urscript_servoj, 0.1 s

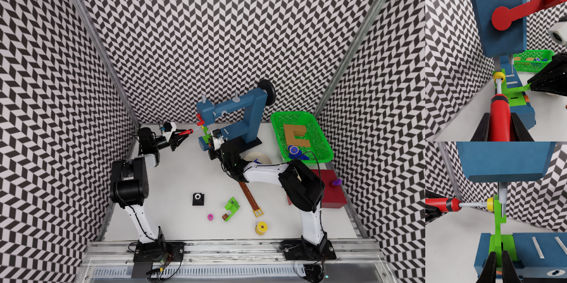R joints 47 117 73 35 18 3, 443 85 193, 87 46 -17, 47 -88 0, 9. L joints 8 109 61 48 71 11, 463 209 225, 46 -89 -1, -88 -45 -16, 21. Camera -120 72 884, 63 1 -78, -1 -100 -2
servoj([0.8150, 2.0342, 1.2679, 0.6034, 0.3176, 0.0536]) # right
rq_move(231) # right
servoj([0.1363, 1.9103, 1.0595, 0.8315, 1.2332, 0.1884]) # left
rq_move(194) # left

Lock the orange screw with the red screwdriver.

rq_move(255) # right
servoj([0.1600, 1.9007, 1.0437, 0.8409, 1.2493, 0.0434]) # left
rq_move(255) # left
